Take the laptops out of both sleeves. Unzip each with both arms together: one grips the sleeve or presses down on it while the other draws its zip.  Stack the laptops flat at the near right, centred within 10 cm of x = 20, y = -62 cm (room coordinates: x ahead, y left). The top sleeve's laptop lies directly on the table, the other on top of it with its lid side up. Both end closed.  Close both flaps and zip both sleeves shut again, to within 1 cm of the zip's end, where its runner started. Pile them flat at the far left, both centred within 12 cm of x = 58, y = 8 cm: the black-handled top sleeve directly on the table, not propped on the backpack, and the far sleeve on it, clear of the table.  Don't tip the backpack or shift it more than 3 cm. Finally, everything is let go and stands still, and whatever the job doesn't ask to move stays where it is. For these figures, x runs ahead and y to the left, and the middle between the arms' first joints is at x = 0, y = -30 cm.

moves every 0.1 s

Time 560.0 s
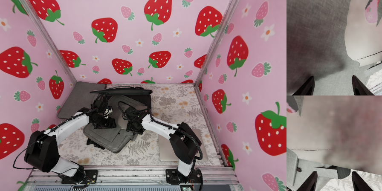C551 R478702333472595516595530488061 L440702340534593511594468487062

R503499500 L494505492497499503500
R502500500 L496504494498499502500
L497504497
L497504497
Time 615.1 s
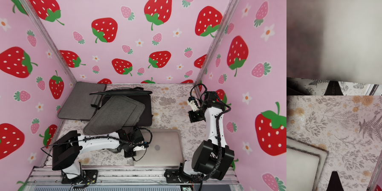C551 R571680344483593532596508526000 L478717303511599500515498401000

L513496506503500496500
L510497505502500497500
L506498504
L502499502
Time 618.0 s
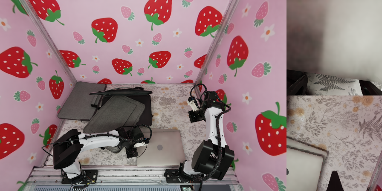C551 R571680344483593532596508526000 L480718308517598504519501402087

L492505497
L492504497
L493504497
L493504497
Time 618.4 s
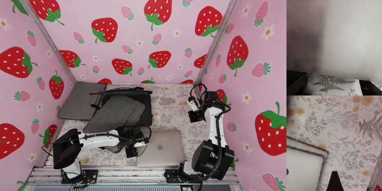C551 R571680344483593532596508526000 L480718308518598503520500402087

L493504497
L493504497499500503500
L493504497499500503500
L493504497499500503500
L493504497499500503500
L493504497499500503500
L493504496499500503500
L493504496499501503500
L499504497499501503500
L505504497499501503500
L514504498499500503500
L522504499
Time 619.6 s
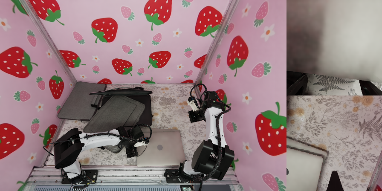C551 R571680344483593532596508526000 L480718308515599502520499402087

L533504501
L542503501
L537503503502499497500
L536504504503498496500
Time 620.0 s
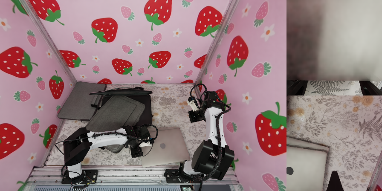C551 R571680344483593532596508526000 L487718308512599499518497402087

L533505505503498497500
L536504506503498497500
L533505506504498496500
L531505505504499495500
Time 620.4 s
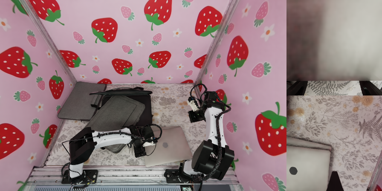C551 R571680344483593532596508526000 L491717308510599500520498402087

L529506504503499495500
L530506504503499494500
L532506504503499494500
L532506504503500494500
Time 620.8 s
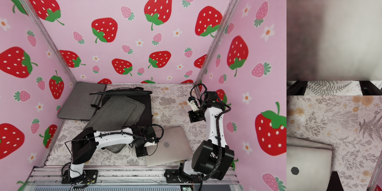C551 R571680344483593532596508526000 L493717309509600500520499402087

L533506504503500494500
L532507504503500494500
L528507503503499494500
L525507503503499494500
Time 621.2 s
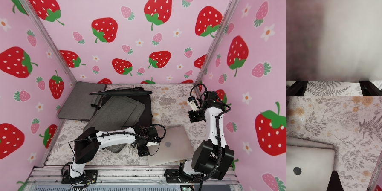C551 R571680344483593532596508526000 L496717309509600501520499402087

L524507502502500494500
L524507502502500494500
L524507502502500494500
L523507502503500493500
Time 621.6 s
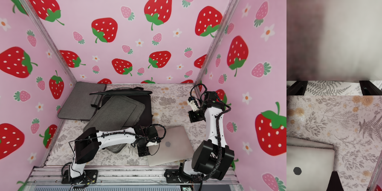C551 R571680344483593532596508526000 L496717309509600501520499402087

L523507502503500493500
L524507502503500493500
L523507502503500493500
L523507502503500493500
L523507502503500493500
L523507502503500493500
L523507502503500493500
L500500500500500500500
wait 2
L502500498
L497501499502503493500
L492501500504505485500
L489503507504509481500
L490503515504514481500
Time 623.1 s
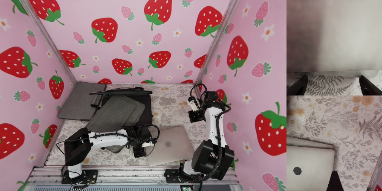C551 R571680344483593532596508526000 L491719309522598501517498401087

L498502522504516480500
L504499524505517478500
L514497517503514480500
L521498509502512484500
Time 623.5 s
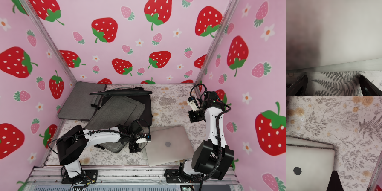C551 R571680344483593532596508526000 L490720316538592501505499400087

L529498502501509490500
L534498498500506493500
L538498498500505495500
L540498497499504495500
